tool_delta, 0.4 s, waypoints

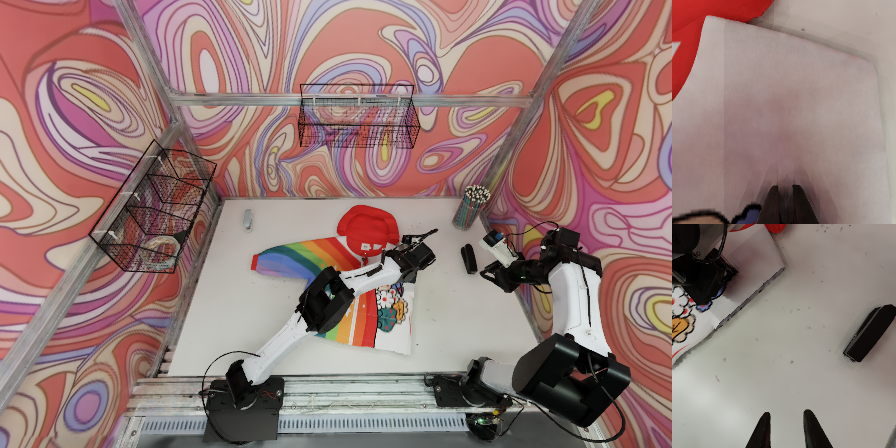R 423 680 391, -34 82 46, 82 2 57, 19. L 222 854 503, 13 83 54, 97 1 -24, 8. Camera 878, 0 77 64, 100 0 0

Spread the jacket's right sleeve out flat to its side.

R500500500500500500501 L511496481500500500495
